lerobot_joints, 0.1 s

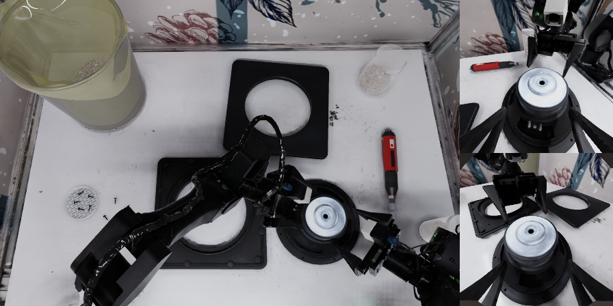R joints -31 66 16 -23 -64 -72, 214 -257 80, 57 70 -42, 78 -63 1, 94. L joints -44 126 77 9 57 35, 269 -150 87, -27 -89 -36, -96 29 1, 94. Camera 147 2 848, 31 1 -95, 0 -100 -1
{"right_j1.pos": -31.1, "right_j2.pos": 66.5, "right_j3.pos": 16.1, "right_j4.pos": -23.2, "right_j5.pos": -63.7, "right_j6.pos": -71.8, "right_grip.pos": 100, "left_j1.pos": -43.6, "left_j2.pos": 126.0, "left_j3.pos": 76.7, "left_j4.pos": 8.7, "left_j5.pos": 56.8, "left_j6.pos": 34.8, "left_grip.pos": 99}

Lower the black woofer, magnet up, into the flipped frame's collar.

{"right_j1.pos": -30.1, "right_j2.pos": 65.7, "right_j3.pos": 11.8, "right_j4.pos": -16.2, "right_j5.pos": -65.7, "right_j6.pos": -67.5, "right_grip.pos": 100, "left_j1.pos": -44.2, "left_j2.pos": 127.0, "left_j3.pos": 75.1, "left_j4.pos": 11.2, "left_j5.pos": 56.8, "left_j6.pos": 33.9, "left_grip.pos": 99}
